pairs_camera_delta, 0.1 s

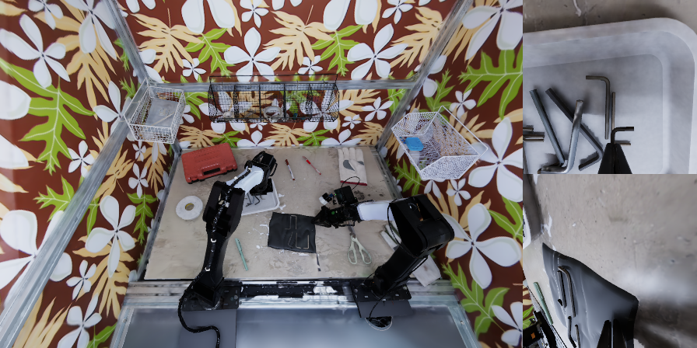R 231 210 938, -68 36 64, 72 48 50, 0. L -1 89 1005, 1 43 90, 100 -8 2, 2. Camera 892, -2 -61 -79

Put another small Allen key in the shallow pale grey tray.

R: position x=+10 y=+18 z=+13 rotation rx=-2.5 ry=+3.8 rz=-2.3 | L: position x=+0 y=-9 z=-6 rotation rx=+0.7 ry=+0.5 rz=+0.6 grip=-2
